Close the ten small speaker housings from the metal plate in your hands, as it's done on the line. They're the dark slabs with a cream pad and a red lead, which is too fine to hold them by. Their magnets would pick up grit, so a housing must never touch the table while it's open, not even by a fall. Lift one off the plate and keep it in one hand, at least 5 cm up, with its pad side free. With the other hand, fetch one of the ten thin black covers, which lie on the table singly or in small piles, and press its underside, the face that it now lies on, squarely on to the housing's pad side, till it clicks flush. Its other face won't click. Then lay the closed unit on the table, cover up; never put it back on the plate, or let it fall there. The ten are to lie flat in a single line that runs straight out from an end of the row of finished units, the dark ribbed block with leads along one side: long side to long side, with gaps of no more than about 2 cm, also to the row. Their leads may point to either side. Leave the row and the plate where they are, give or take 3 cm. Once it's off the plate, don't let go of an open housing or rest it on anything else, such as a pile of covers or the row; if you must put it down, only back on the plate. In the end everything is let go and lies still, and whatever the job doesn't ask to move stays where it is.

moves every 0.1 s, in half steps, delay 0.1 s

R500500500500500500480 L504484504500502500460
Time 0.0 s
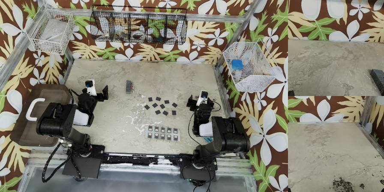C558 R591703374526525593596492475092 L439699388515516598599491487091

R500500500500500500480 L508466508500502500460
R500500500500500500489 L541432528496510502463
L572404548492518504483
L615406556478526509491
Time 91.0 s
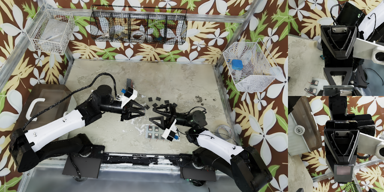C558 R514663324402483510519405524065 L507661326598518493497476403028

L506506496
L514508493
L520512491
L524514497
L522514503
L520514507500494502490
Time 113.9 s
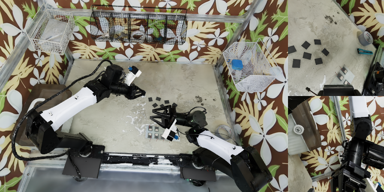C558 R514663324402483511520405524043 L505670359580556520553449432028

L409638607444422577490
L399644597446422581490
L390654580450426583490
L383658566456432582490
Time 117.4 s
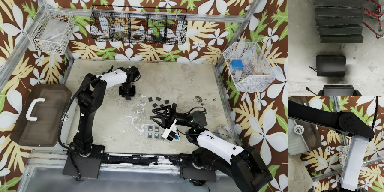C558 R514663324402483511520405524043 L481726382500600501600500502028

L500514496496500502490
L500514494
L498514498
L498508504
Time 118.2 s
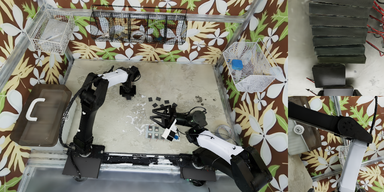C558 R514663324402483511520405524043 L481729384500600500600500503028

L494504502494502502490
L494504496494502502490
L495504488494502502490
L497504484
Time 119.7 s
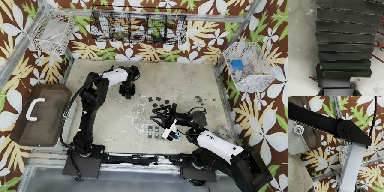C558 R514663324402483511520405524044 L481730386499600499600501503028

L502498492
L500498492
L500498492
L500498492
L500498494
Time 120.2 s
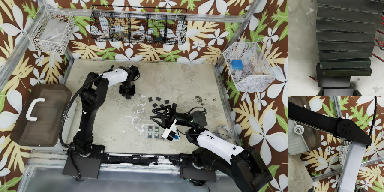C558 R514663324402483511520405524044 L481730386500600500600500503028

L500498494
L500498496
L500498496
hold
hold
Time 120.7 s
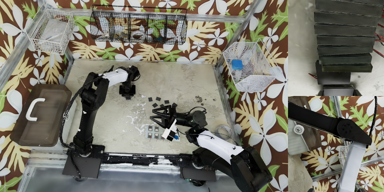C558 R514663324402483511520405524044 L481730385499600499600501502028

hold
hold
L500498504
L500498504
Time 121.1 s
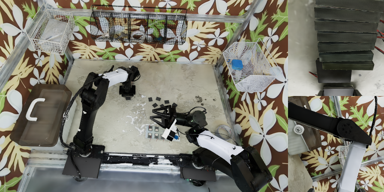C558 R514663324402483511520405524044 L480730384499600498600502502028

L500498506
L500498506
L502498506502500498514
L502498506502500498506
L502498506
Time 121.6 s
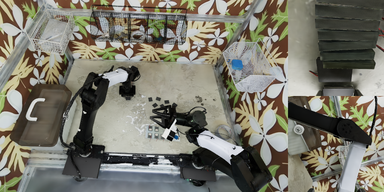C558 R514663324402483511520405524044 L480729384499600497600501502034

L500498508
L502498508
L502498506
L502498504
R489498487500494500500 L504484508506500498513
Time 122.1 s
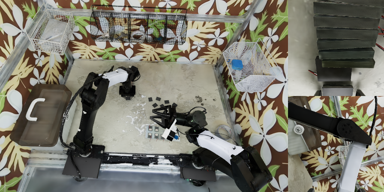C558 R514663324402483511520405524044 L481729384499600497600501502034

R481496473500488500500 L507468512510500496513
R457488434500470500500 L517426515516504491507
R439480403500456500500 L527386519517508489500
R432470373500446502500 L566368497516532491500
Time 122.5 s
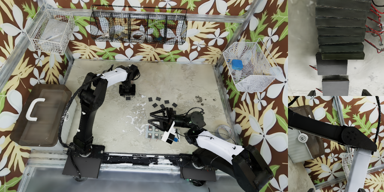C558 R510663317401483500516405527044 L481725385501600501600499502047

R433466359502444502500 L603368473514554493500
R446468348500442500500 L629400430508576500500
R456470346500444500500 L631432403504586506500
R474472345502446500500 L623460388502592508500
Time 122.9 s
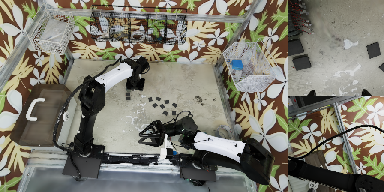C558 R501658291408482465506405531044 L499704381509599510597494475047

R484472343502448500500 L619478388504592508500
R500472346502450500500 L612498384504592510500
R510470347502450502500 L612514380506594510500
R520476371502458502500 L608528372506594510500
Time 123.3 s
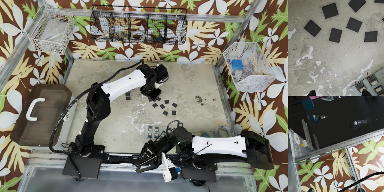C558 R500654263425483436495405531044 L520696362513599508573496432047

R521480393502464502500 L602534369508592508500
R516482429502478502500 L596540367510590505500
R510484451500486502500 L591544365510590503500
R503488476 L584558372512584501500
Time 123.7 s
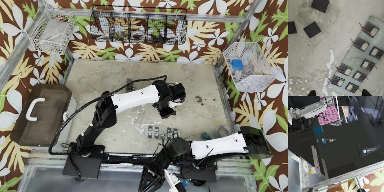C558 R504652246441483421488405529044 L535699339514599504532499405047

R498490490 L580572380512578499500
R494490498 L556588421508554504500
R494490498 L534604458506534508500
R496488498 L514600493503516512500
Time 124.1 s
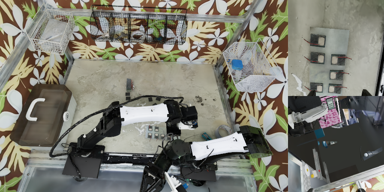C558 R505652244442484420487405529044 L545705319516599501495502400047

R496488498 L504586510503506512500
R496488498 L509558512502504506500
R498492498 L506542510
L504534510
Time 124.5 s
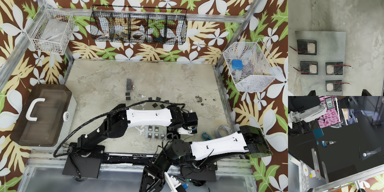C558 R504651244442483421488405529044 L546714318512599501490502401047

L502534510
L502532510
L502532510
L502530508
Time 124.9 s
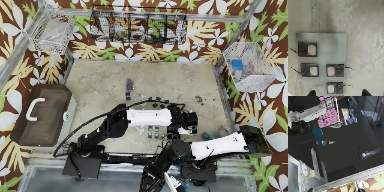C558 R504651244442483421488405529044 L546715318512599501489503401047

L500522504
L500510500
hold
hold
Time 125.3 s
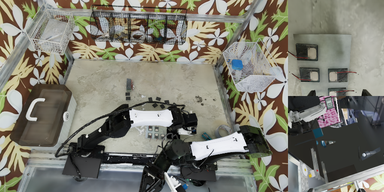C558 R504651244442483421488405529044 L546718319510599502489503401047

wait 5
L496512500500498504493
L492526500498498508493
L488544501499498514500
L484560499497498516500
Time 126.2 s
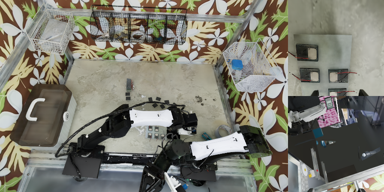C558 R504651244442483421488405529044 L546719319509600502489503401040

L484556497497500516500
L488542499497500512500
L490528498498498508500
L492522498498498508500
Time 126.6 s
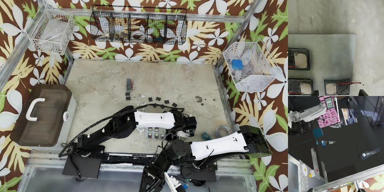C558 R504651244442483421488405529044 L544727319502600501489501401040

L492520498498498506500
L492520498498498506500
L494518500498498506500
L494518500
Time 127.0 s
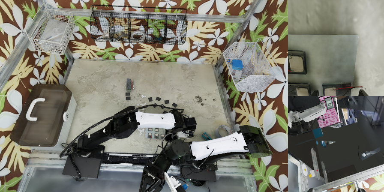C558 R504651244442483421488405529044 L544729319501600501489501401040

L494516498
L496512500
L496508500
L496508500
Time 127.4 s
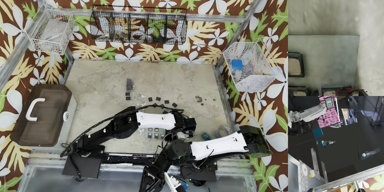C558 R504651244442483421488405529044 L544730319500600500489500401040

L496508500
L496508500
L496508500
L496506500
L496506500
L496506500
L496506500
L496506500
L498506500
L498504500
L498504500
L498504500
L498504500
R500500500500500500522 L498504500500500502490
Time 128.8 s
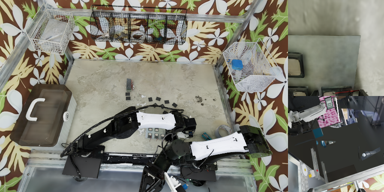C558 R504651244442483421488405529044 L544730319499600500490500401040

R500502500500500500522 L496504500500500502490
R500500500500500500511 L496504498498502502495
L498504498
L498504498
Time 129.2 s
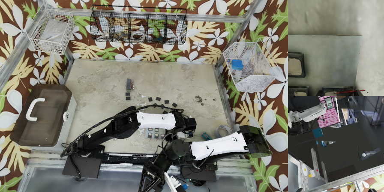C558 R504651244442483421488405529065 L544730319499600500490500401031

L498504500
L498504500500502500494
L498504500500502500494
L498504500
L498504500
L498504500
L502488500502500496487
L506472502502500492490
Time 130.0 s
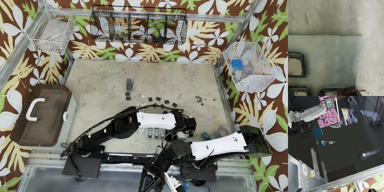C558 R504651244442483421488405529065 L544730319499600500490500401028

R495504514500506500500 L510424507501498484490
R488506531500512500500 L517376511499496478490
R476512575500526500500 L509322530490486462490
R466518616500540500500 L506268548483476445490
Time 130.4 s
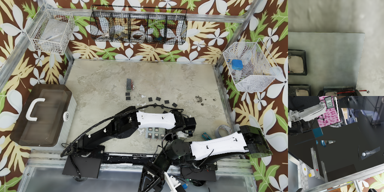C558 R503651245440483422489405529065 L542729320498600499491499400028

R469528650500552500500 L497232558478470425490
R482536659500554500500 L481230557476466417490
R500538664500556500500 L462256544474468411490
R512534664500556500500 L454276532473472407490
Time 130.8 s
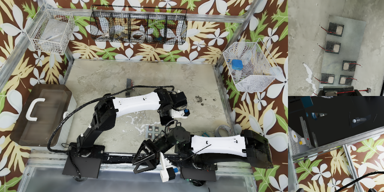C558 R497654271419483444499405531065 L537699332525596492508490401028

R530530661500556500500 L437290519477478399490
R542530656500556500500 L428286512482482389490
R557534649500556500500 L409294488494490380490
R567534641500554500500 L400300471506496374490
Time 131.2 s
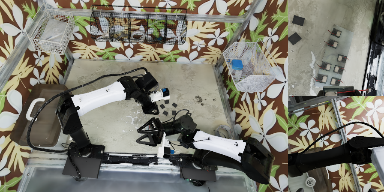C558 R500657300404483476510405529065 L519681337560579489520472406028

R570532615500546500500 L403340441518506375490
R567526593500540500500 L408370424530514380490
R551522558500526500500 L466398430533518406490
R538516534500518500500 L517404445532520428490
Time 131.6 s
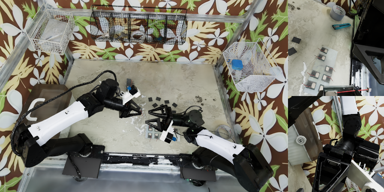C558 R510661321402483505518405525065 L500673331590543496513464407028

R521514511498508500500 L546400468531518446490
R512514501 L543414480524512459490
R508514498 L523422489520506469490
R508516500 L511418489521502471490
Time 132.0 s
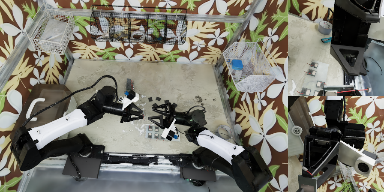C558 R513661324402482510520405523065 L505671327595529491501467405028

R508516500 L504424492519500473490
R508516500 L502428492517502475490
R506512498 L500432490517502477490
R502506498 L500434490517502479490
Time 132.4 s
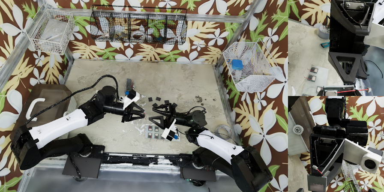C558 R514662324402483511520405524065 L507669327596526492500469405028

L497440488515502481490
L498452492511502485490
L500468498508500492490
L502482502
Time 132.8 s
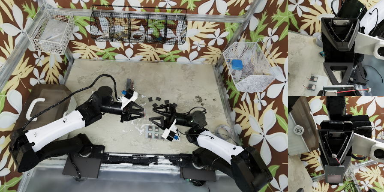C558 R514663324402482510520405524065 L506663326598519492497475403028

L502490500
L502496500
hold
hold
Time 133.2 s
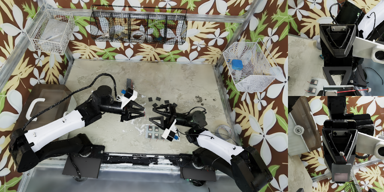C558 R514663324402482510520405524065 L507661326598518492497476403028

hold
L506504498
L514506495
L520508495
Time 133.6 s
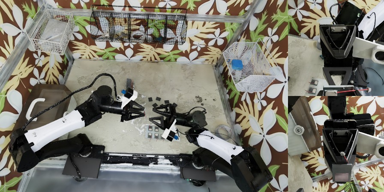C558 R514663324402483510520405524065 L507661325598518492497477403028

L522510497
L520508501
L520504501
L518504503
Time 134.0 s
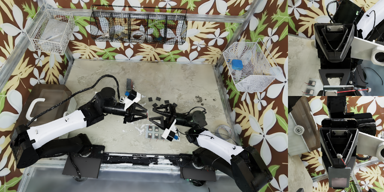C558 R514663324402483510519405524065 L510663324598519491496476403028

L516506503
L514504505
L514502503
L512504503
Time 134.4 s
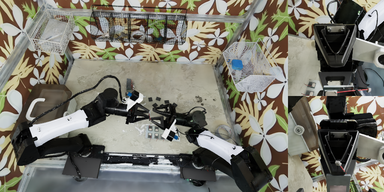C558 R514663324402483510519405524065 L513663324598519492497476403028

L512502501
L508502504
L508500504
L506500504
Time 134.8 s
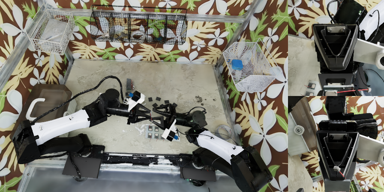C558 R514663324402483510519405524065 L514664324598519492497476403028

L504500502
hold
hold
hold
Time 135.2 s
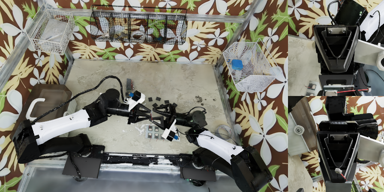C558 R514663324402483510519405524065 L514664324598519492497476403028

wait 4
L500504500
L500504500
L502506502
L502508500
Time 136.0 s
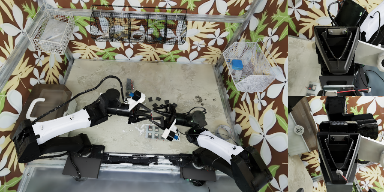C558 R514663324402483510519405524065 L515664324598518493497477403028

L500508500
L500506500
L498506500
L498506500
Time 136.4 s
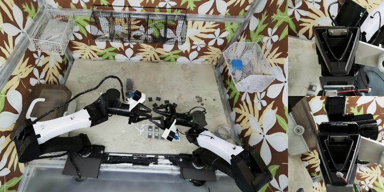C558 R514663324402483510519405524065 L515664324598518493497477403028

L498506500
L498506500
L498506500
L498506500
L498506500
L498506498
L498506498
L498506498
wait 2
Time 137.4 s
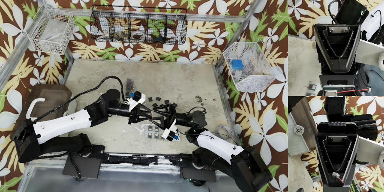C558 R514663324402483510519405524065 L515664324598519492497476403028

hold
hold
R500500500500500500460
R500500500500500500460
R500500500500500500464
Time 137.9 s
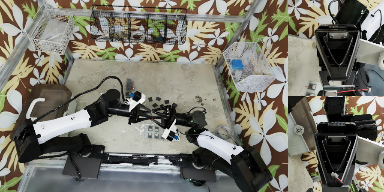C558 R514663324402483510519405524036 L515665324598519492497476403028

R500500500500500500484
R502498500502500500489
R502498500502500500489
R500498500500500500489
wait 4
L500498500500500500514
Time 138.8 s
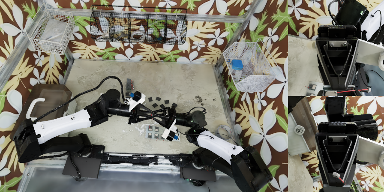C558 R514663324402483510519405525022 L515665324598519492497476403028

L500500500500500500507
hold
hold
L502504500
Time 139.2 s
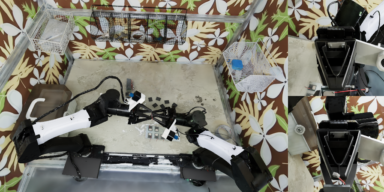C558 R514663324402483511519405525022 L515664324598518493497477403035

L502504500
L502504502
L486500503498500500519
L470498503498500500519
L453490518500498504510
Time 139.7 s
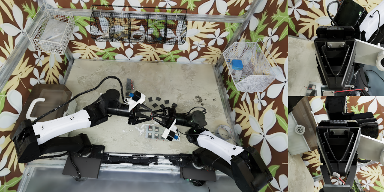C558 R514663324402483511519405525022 L514664324598518492497476403049

L443480531502494508500
L474480575505486526500
L509476610508482540500
L541494640513480555500
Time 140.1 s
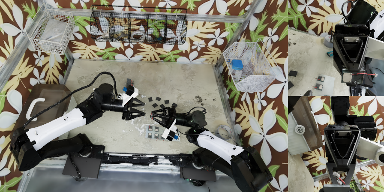C558 R514663324402483511519405525022 L507661332597524499505476403054

L548530654513478567500
L538582650512480578500
L527596645516484581500
L517618633516490585500
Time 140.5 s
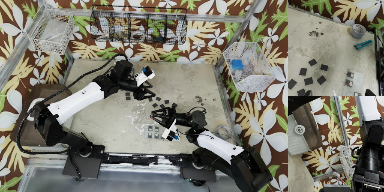C558 R514663324402483511519405525022 L518663357585551509520484403054

L508632626516496587500
L495652608514504589500
L487662593512510587500
L478664571510514582500
